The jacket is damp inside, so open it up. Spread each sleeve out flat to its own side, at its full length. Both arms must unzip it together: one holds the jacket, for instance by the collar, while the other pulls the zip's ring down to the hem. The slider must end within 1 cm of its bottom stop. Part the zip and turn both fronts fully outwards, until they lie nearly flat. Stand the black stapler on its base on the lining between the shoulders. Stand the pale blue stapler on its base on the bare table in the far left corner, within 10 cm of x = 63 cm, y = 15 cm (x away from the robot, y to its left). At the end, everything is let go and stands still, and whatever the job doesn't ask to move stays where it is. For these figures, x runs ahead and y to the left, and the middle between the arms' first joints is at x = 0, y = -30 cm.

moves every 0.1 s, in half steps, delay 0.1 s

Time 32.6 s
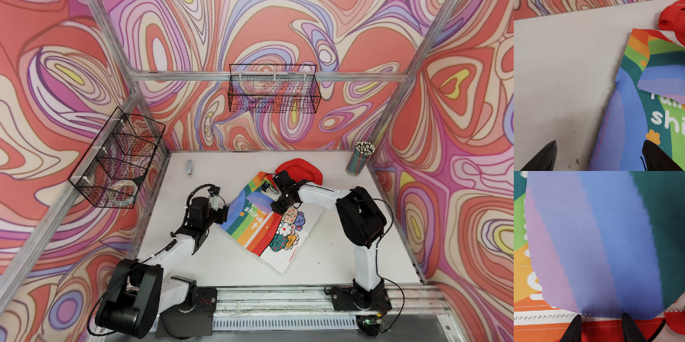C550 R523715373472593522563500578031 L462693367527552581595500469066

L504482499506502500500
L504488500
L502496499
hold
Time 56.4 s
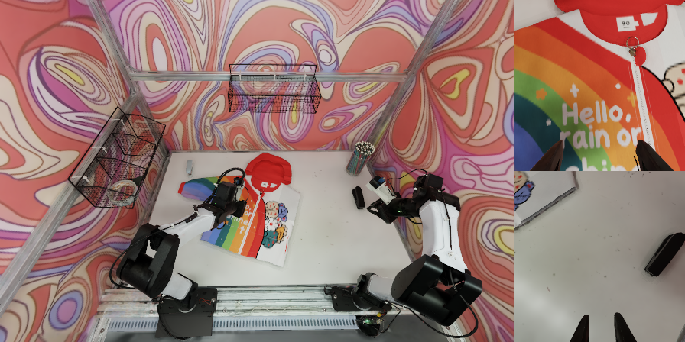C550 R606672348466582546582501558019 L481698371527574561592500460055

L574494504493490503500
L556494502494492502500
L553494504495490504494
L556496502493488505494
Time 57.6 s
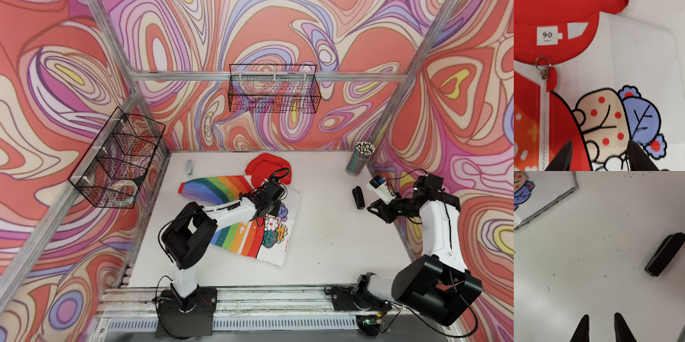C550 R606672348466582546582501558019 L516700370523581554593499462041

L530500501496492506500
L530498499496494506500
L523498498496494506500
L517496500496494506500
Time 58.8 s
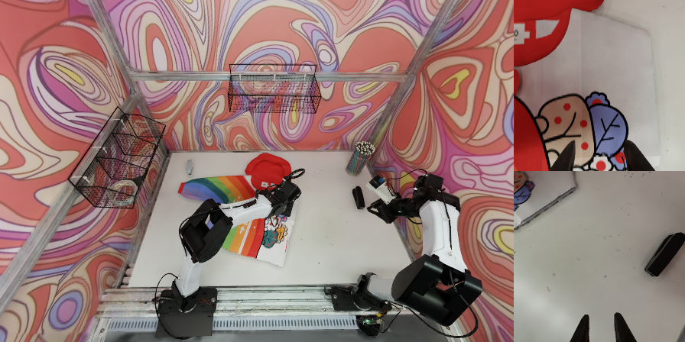C550 R606672348466582546582501558019 L527701369520584551594499465037

L497494503
L497494503
L497496503
hold
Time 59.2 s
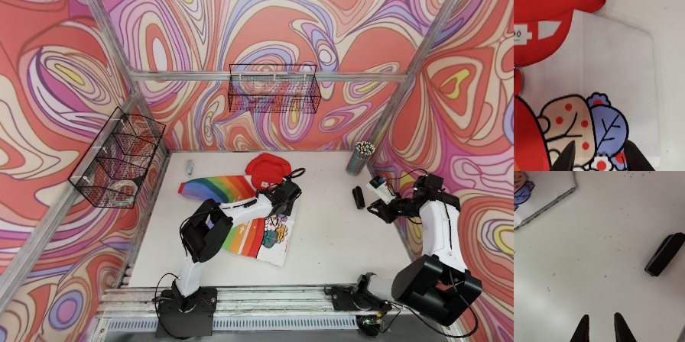C550 R606672348466582546582501558019 L527700370519584551594499466037

hold
hold
hold
hold
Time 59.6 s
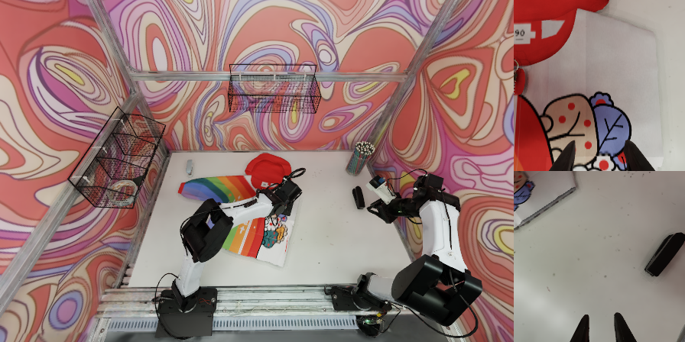C550 R606672348466582546582501558019 L526700370518584551594501466037

hold
L518516519502504499500
L531532537500506500500
L537538546500508500500
L533540543502508499500
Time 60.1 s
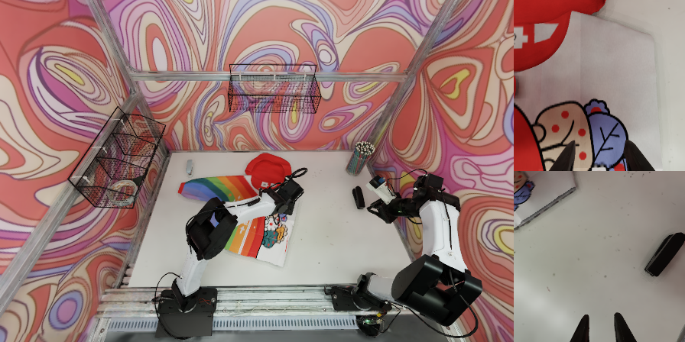C550 R606672348466582546582501558019 L529703372517584551594501466037

L525530538501508497500
L522520536502508495500
L517514534502506495500
L510514526502504495500
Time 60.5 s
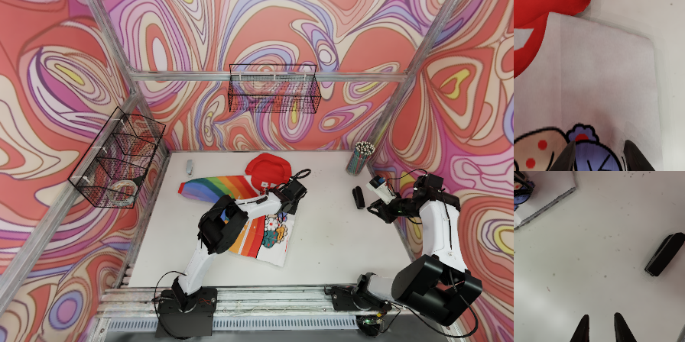C550 R606672348466582546582501558019 L533710376518585550593502463037

L507516519502504495500
L504516516
L501518513
L498522511
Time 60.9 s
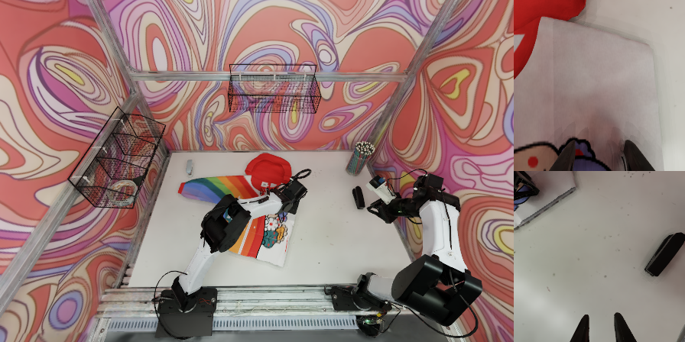C550 R606672348466582546582501558019 L535712378519584551593502463037

L495526508
L492528507
L491526504
L489522504
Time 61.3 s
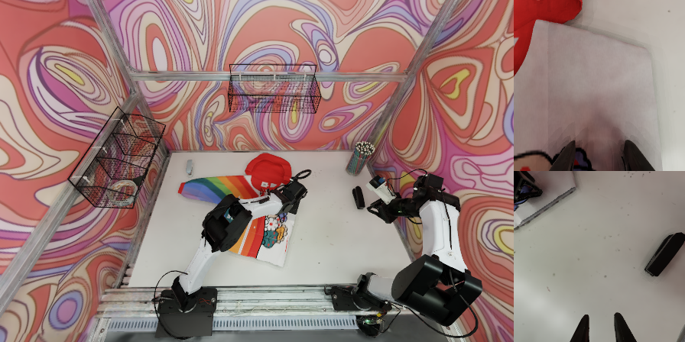C550 R606672348466582546582501558019 L536713379520583552593501462037

L489518504
L488518502
L488518502
L488518502
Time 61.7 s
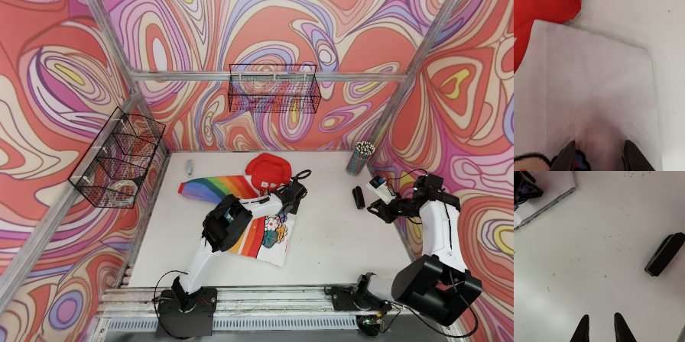C550 R606672348466582546582501558019 L536713379520583552593501462037

L490514502
L494508502
L496506500
L495506498
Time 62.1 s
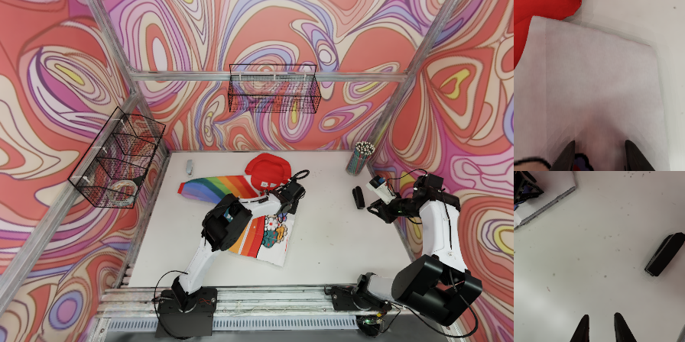C550 R606672348466582546582501558019 L535715380522583551592500462037

L494506496
L495506498
L495506498
L494506496
L494506496
L495506498
L496502500
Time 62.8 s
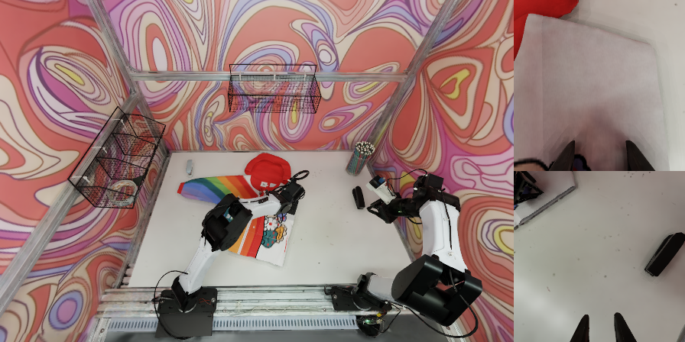C550 R606672348466582546582501558019 L535715379521583551592500461037

hold
hold
L500498500499500503495
L500498500501500502495
L500498500500500500495
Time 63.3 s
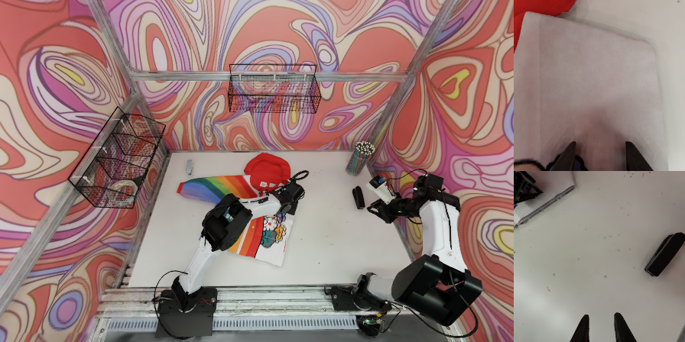C550 R606672348466582546582501558019 L535715379521584551592500461034

L501498502500500500495
L500498500500500500495
L500498500500500500495
L500498500500500500508
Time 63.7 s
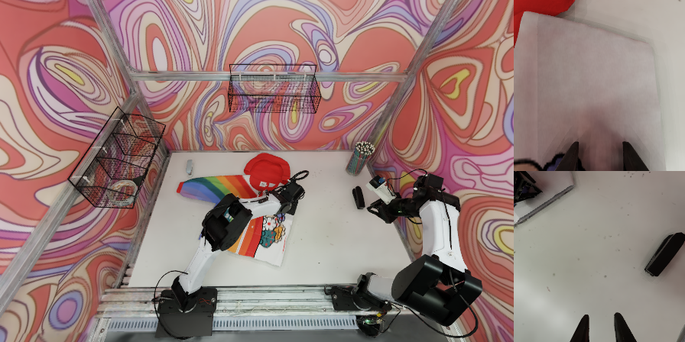C550 R606672348466582546582501558019 L534715379521584551592500461031

hold
hold
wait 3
L503498501500500500506
L501498502
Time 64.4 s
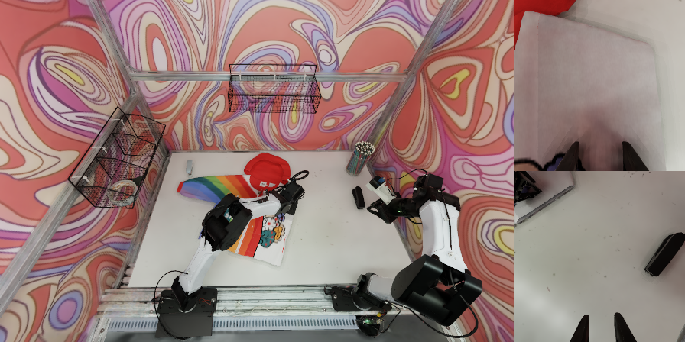C550 R606672348466582546582501558019 L534715379521584551592501461031

hold
hold
hold
L501484502
L499468503
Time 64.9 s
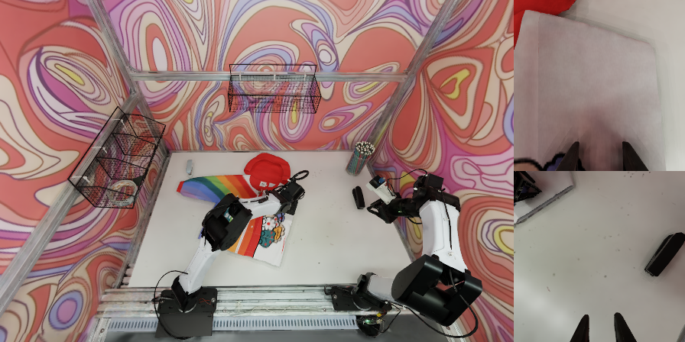C550 R606672348466582546582501558019 L534715379520584550592501461031

L497454503
L496440506
L498432507501500487500
L499422509500500477500
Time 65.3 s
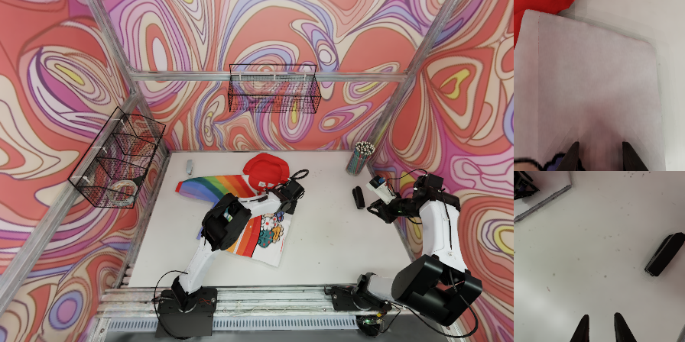C550 R606672348466582546582501558019 L532715379518586548592503462031

L503414507499500468500
L505408507498500462500
L507412502500500460500
L511418500500500460500
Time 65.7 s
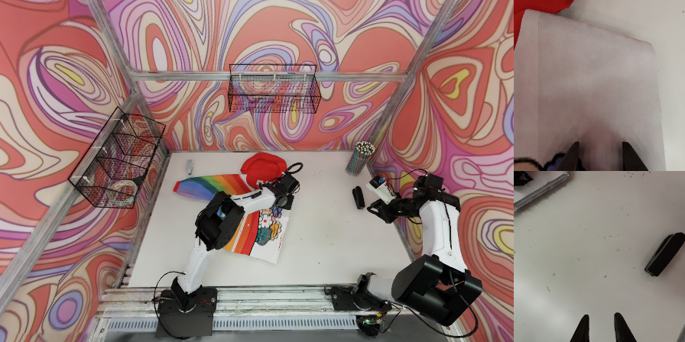C550 R606672348466582546582501558019 L530709380524586545593494463030

L518420502499500458500
L523418504500500455500
L529414504500500455500
L531410503502500454500
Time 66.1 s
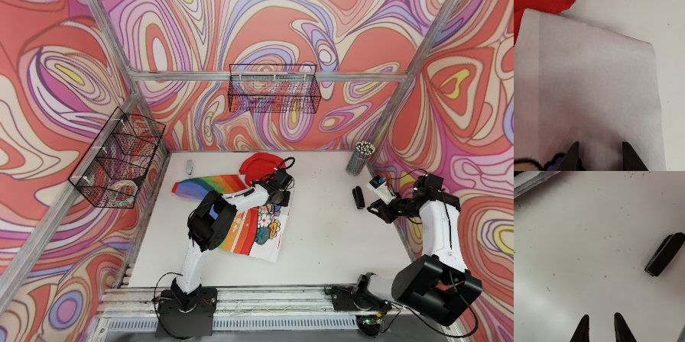C550 R606672348466582546582501558019 L528706380532585541592483464030

L543406501502498454500
L549404499503496452500
L559402497503494452500
L565400497503494452500
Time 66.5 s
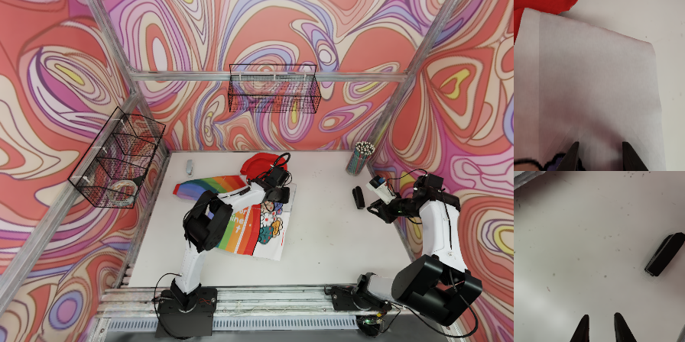C550 R606672348466582546582501558019 L531701380543582538589467468030

L569398495503494452500
L575394495505494451500
L580386496507494450500
L585380493509496450500
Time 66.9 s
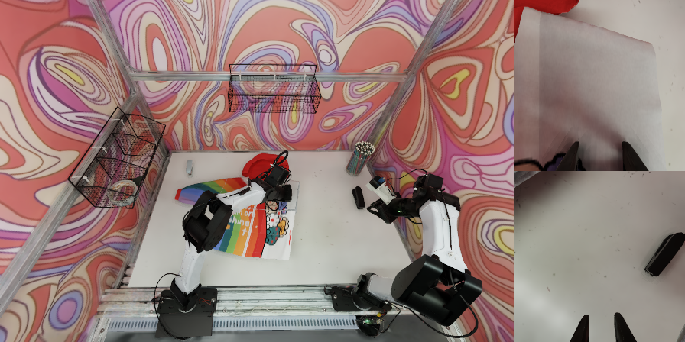C550 R606672348466582546582501558019 L535698380551578537586455475030

L586376495508496448500
L584376496508496448500
L581378495508496448500
L581380493508496448500
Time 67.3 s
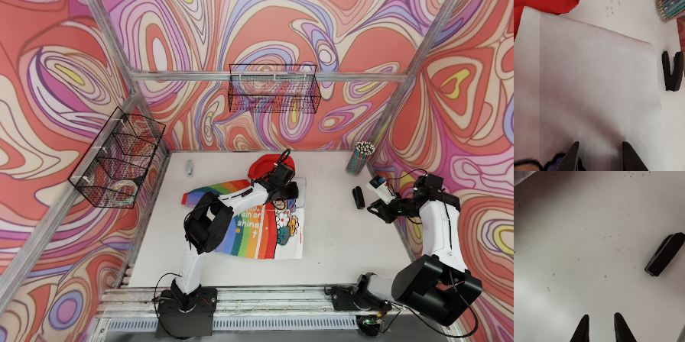C550 R606672348466582546582501558019 L543692379559571538580443480030

L582382490506496448500
L583382492506496448500
L583382492506496448500
L580388491507496450500
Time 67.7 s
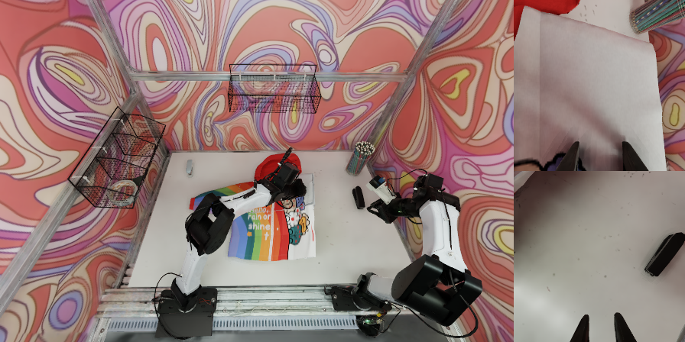C550 R606672348466582546582501558019 L550686378567562540572432485030

L577396490505496451500
L576400491503496452500
L562416494504498460500
L545428496506500470500
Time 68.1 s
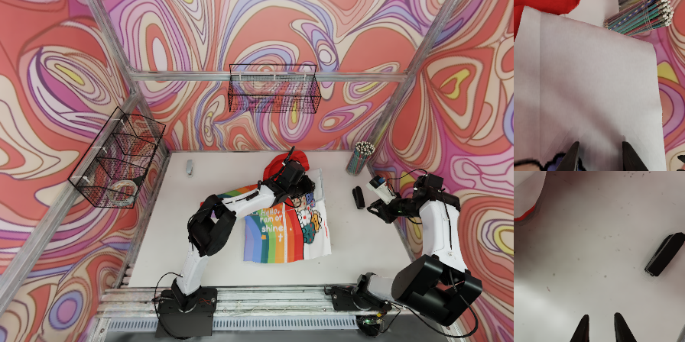C550 R606672348466582546582501558019 L558679377574553542562422489030

L533438496508502476500
L528440496509502479500
L528444496509504479500
L528444494510504481500
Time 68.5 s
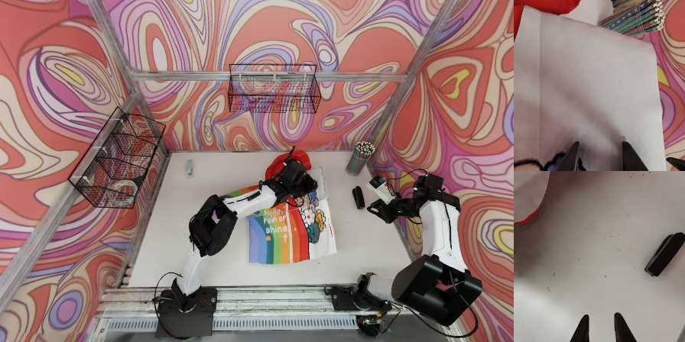C550 R606672348466582546582501558019 L559677378575550543559420491030

L526448495510504481500
L521454494510504486500
L512466498507502489500
L504476500506502493500
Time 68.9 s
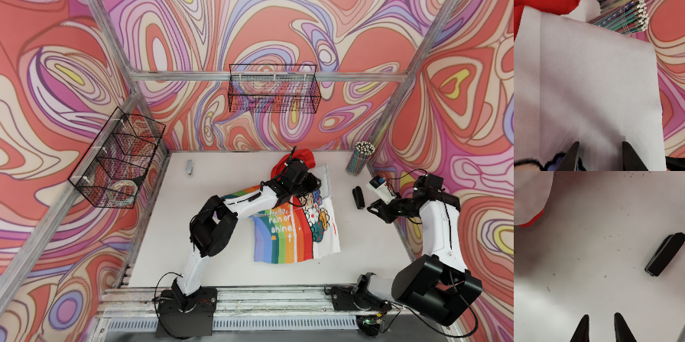C550 R606672348466582546582501558019 L563673377578544543554416489030

L500484500
L498490501
L496494500
L496496500
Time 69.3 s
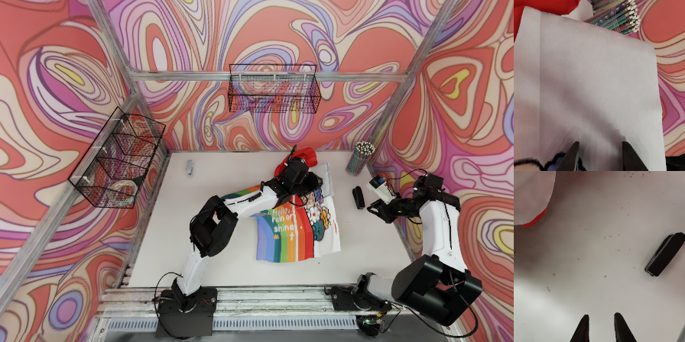C550 R606672348466582546582501558019 L564671377580542543551415487030

L496496500
L496496500
L496496500
L497496499
L497496497
L497496497
L497498499
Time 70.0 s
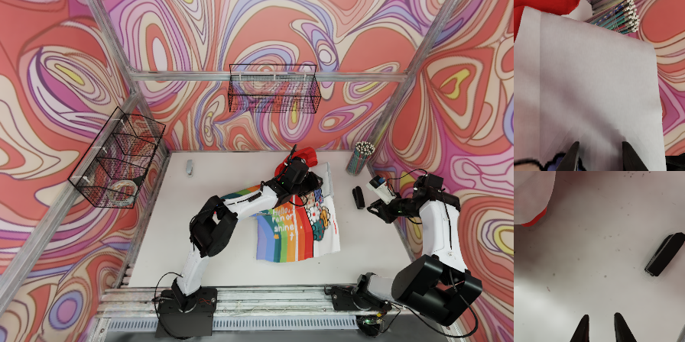C550 R606672348466582546582501558019 L564671377580541543551415486030

hold
L497508499
L499508498
L499508498
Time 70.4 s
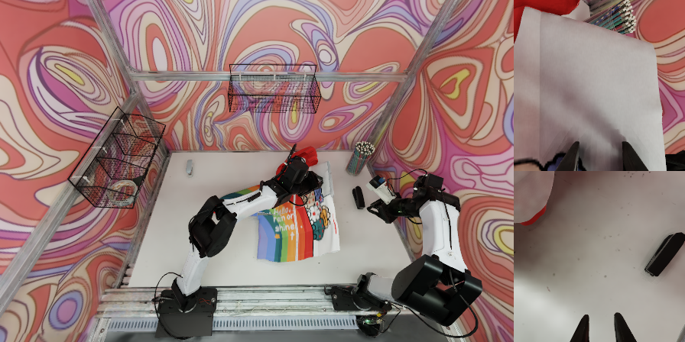C550 R606672348466582546582501558019 L563670377580541544551415485030

L499518498498500511500
L497528499501498519500
L498534501501498525500
L501532504503498525500
L503534503503498525500
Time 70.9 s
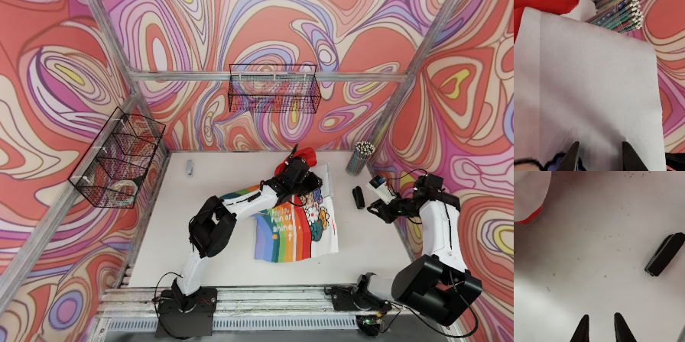C550 R606672348466582546582501558019 L563671376578545543556419485030

L502546506501498525500
L502556506499498526500
L503564507500498528500
L503564507498496524500
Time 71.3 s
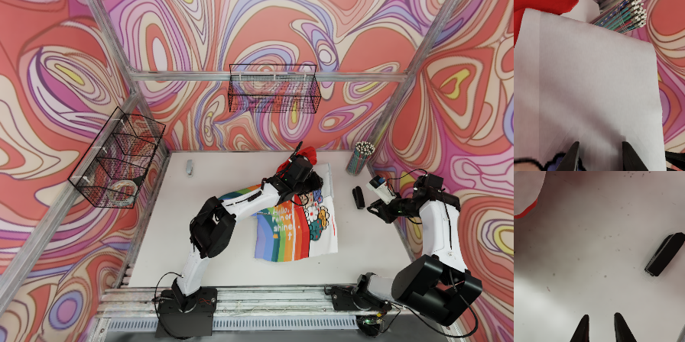C550 R606672348466582546582501558019 L563670376575550544562423482030

L503560507497496520500
L503554507497496514500
L503548507496496512500
L503546507495496510500
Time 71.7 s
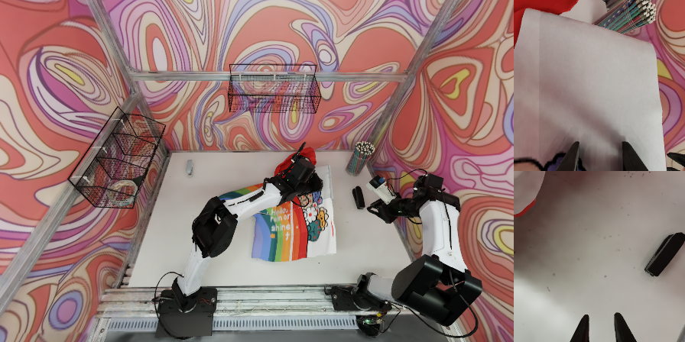C550 R606672348466582546582501558019 L563672376572553545565427481030

L503546507495498510500
L502540506497498508500
L501526502498498505500
L501508502
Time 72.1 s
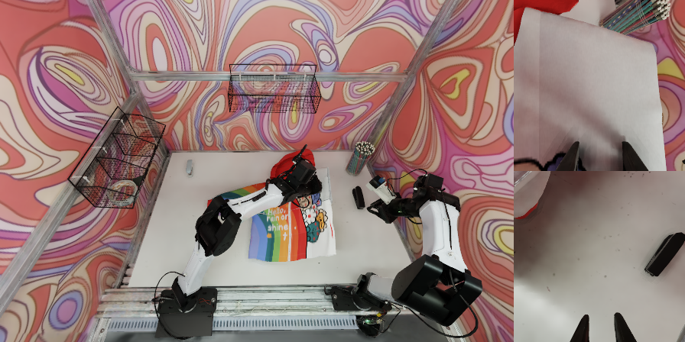C550 R606672348466582546582501558019 L563677377569557544568429483030

hold
L502494499
L502494499
L502496499
L502494499
L502496499
L502496499
L500496500
L501496502
L500496500
L478506504502500506500
L456514508502500512500
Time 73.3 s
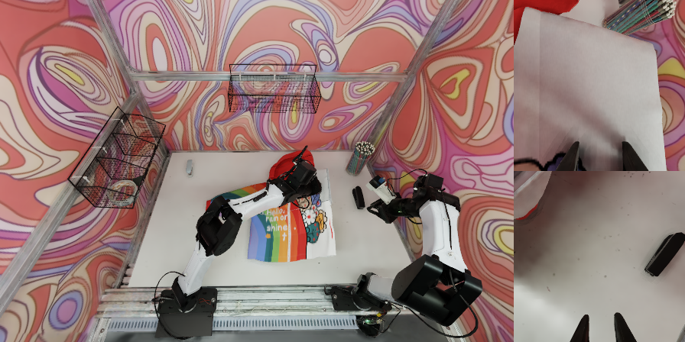C550 R606672348466582546582501558019 L563678377569557545569430484030

L433524510503500518500
L419522511504500522500
L421514517507500523500
L431512515509500524500
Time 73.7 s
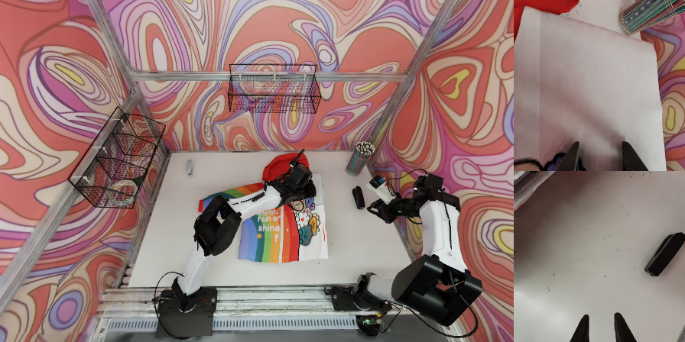C550 R606672348466582546582501558019 L557685377564563544574435484030

L455524506509502531500
L470542501508502538500
L482552498508500544500
L494564500507500547500
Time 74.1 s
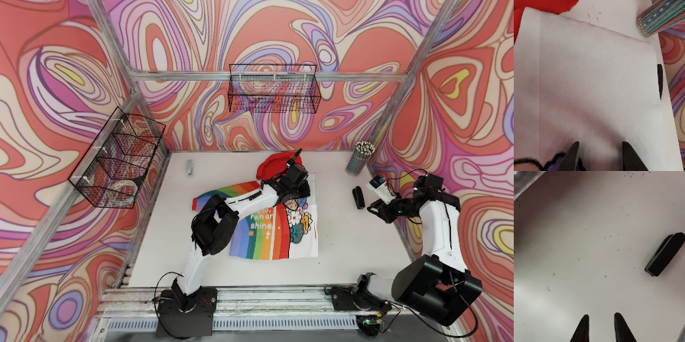C550 R606672348466582546582501558019 L551687379557568547581445481030

L500578494506502549500
L495588491504500550500
L490584495504500550500
L487578499505498547500
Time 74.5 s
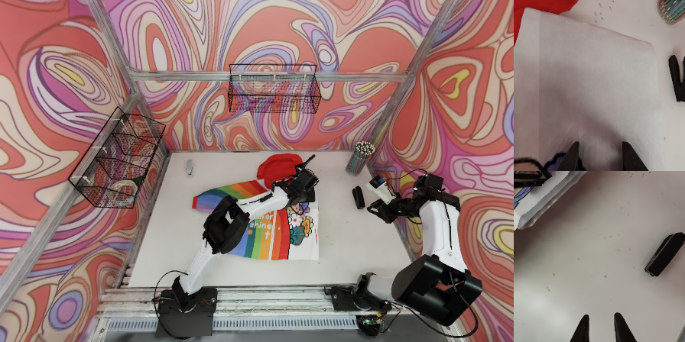C550 R606672348466582546582501558019 L555695378544575549590461478030

L487574501504498545500
L487574499504498545500
L484574497504498545500
L483574496502498546500
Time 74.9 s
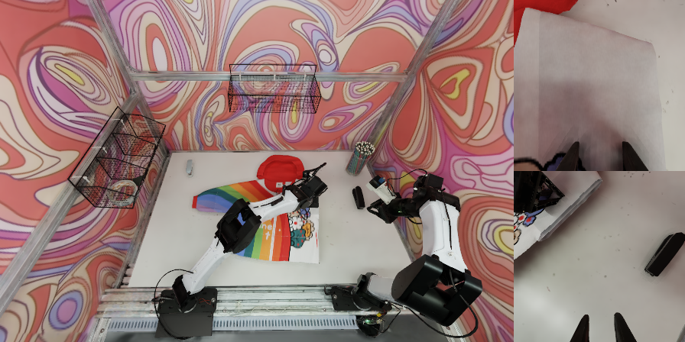C550 R606672348466582546582501558019 L558704378531580552595477477030

L479562495502498540500
L473550497500498534500
L468540495501498530500
L470534499500498528500
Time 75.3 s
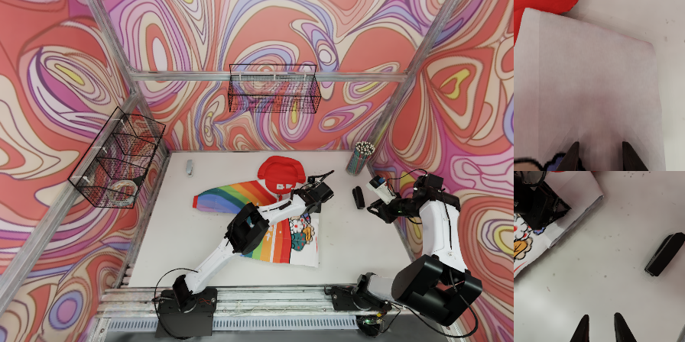C550 R606672348466582546582501558019 L559711378521582553597490477030

L471530498500498523514
L473528497500500522508
L474524495498500518500
L476524494497500516500
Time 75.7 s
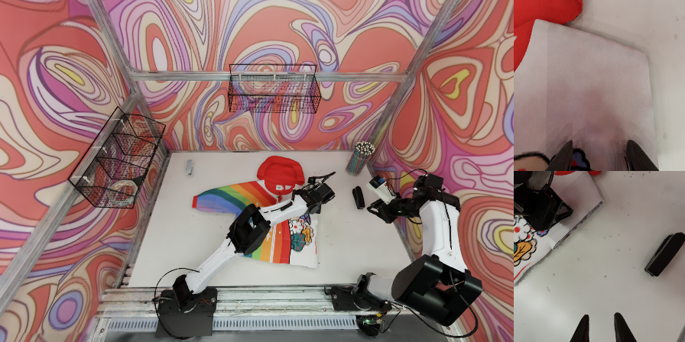C550 R606672348466582546582501558019 L558712378517582555597495478040

L476524494497500516500
L478524493497500514500
L481522494496500512500
L485500495497500510500
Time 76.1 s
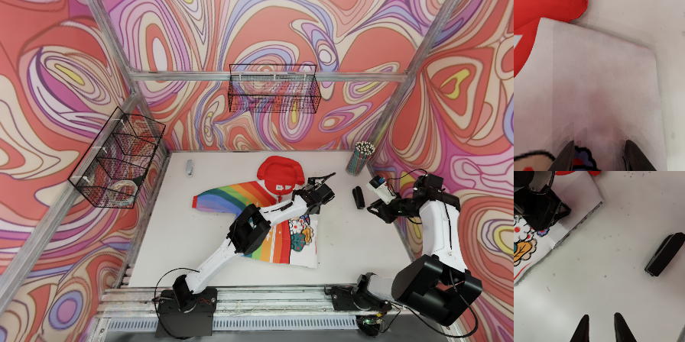C550 R606672348466582546582501558019 L557713378514583555597498478039

L490476495498500505500
L475456473497500503495
L461440455499500503495
L465442458500500500492
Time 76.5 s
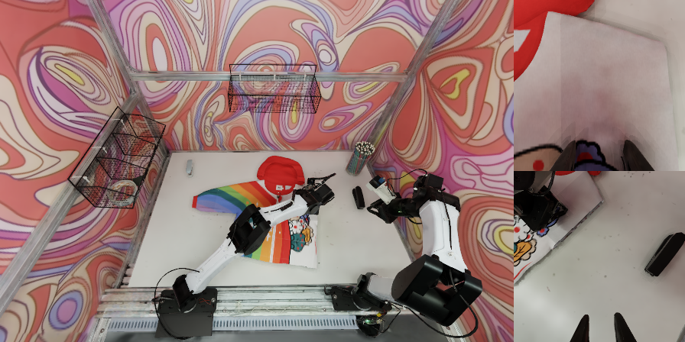C550 R606672348466582546582501558019 L554713376510584553597503478035

L486438475502500493492
L503444497506498487494
L501460504505496490500
L500462504503496490500
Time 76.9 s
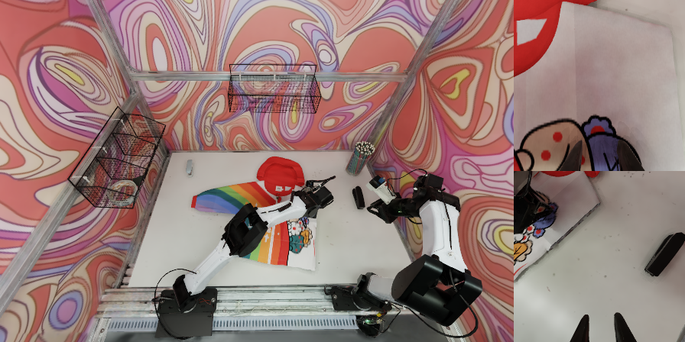C550 R606672348466582546582501558019 L551711371508585552597505476026

L502458506505496490500
L501460504505496490500
L503468501503498492500
L501484504
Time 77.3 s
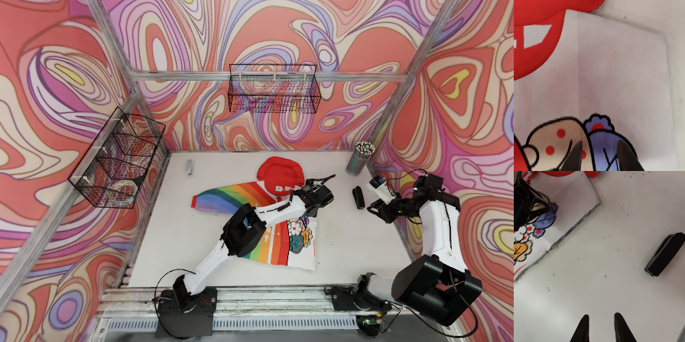C550 R606672348466582546582501558019 L551707371510584553597503477026

hold
L500510500
L502510499
L500510500
L500510500
L500510500
L500510500
L500510500
L500510500
L500510500
L511522511498502501500
L519530523498504501500
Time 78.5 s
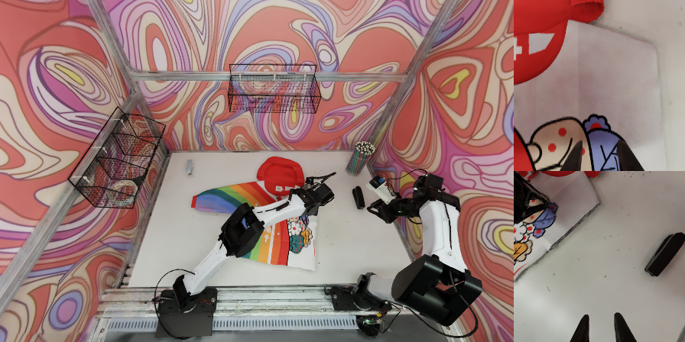C550 R606672348466582546582501558019 L551704372512583554597501477026

L524536529498506501500
L520530529498506501500
L508524522
L504518518
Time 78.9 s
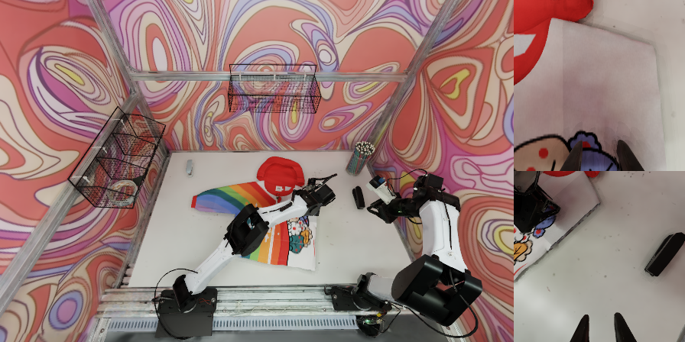C550 R606672348466582546582501558019 L555710375512583554597501476026

L504516509
L504520509
L503524507
L500528506
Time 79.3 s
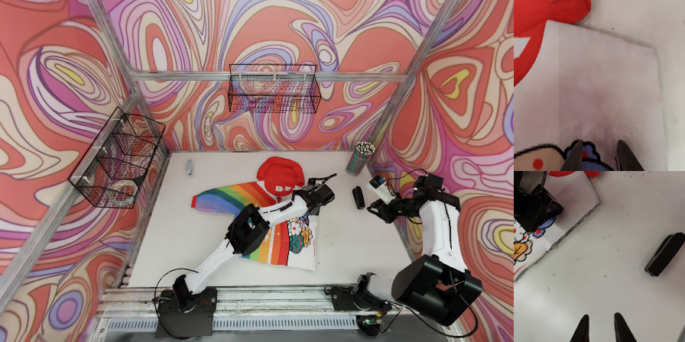C550 R606672348466582546582501558019 L555711376513583554597501476026

L498530505
L494528502
L494526502
L494522502
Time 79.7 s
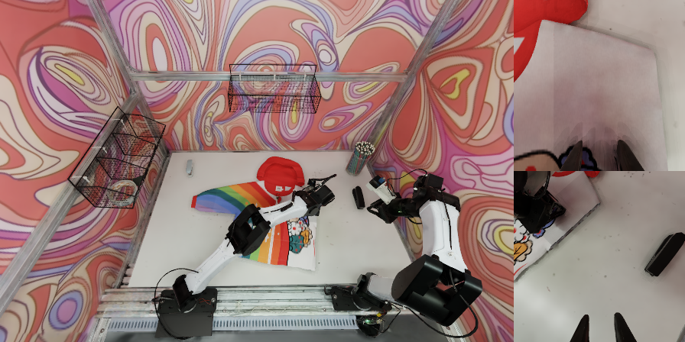C550 R606672348466582546582501558019 L556713376514583555597500476026

L494518502
L494518502
L494518502
L494516502
L494514502
